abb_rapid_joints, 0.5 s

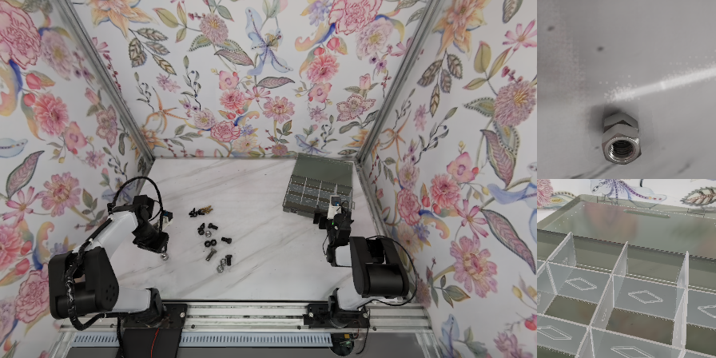R joints -2 88 15 57 3 -3, 370 -321 105, 95 -7 -30, -6 -100 4, 95. L joints 10 81 50 -60 0 25, 210 339 75, -2 -1 -100, -26 -96 1, 40. Camera -135 -69 899, 64 0 -77, 0 -100 0
T_ROB_R: MoveAbsJ [-1.6,88.3,14.8,56.6,2.6,-2.8], vmax, fine, tool0;
T_ROB_R: g_MoveTo 94.6;
T_ROB_L: MoveAbsJ [9.5,80.7,49.7,-60.1,0.2,25.1], vmax, fine, tool0;
T_ROB_L: g_MoveTo 40.3;

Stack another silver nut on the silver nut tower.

T_ROB_L: MoveAbsJ [1.4,77.7,48.6,-61.9,0.3,14.7], vmax, fine, tool0;
T_ROB_L: g_MoveTo 40.8;
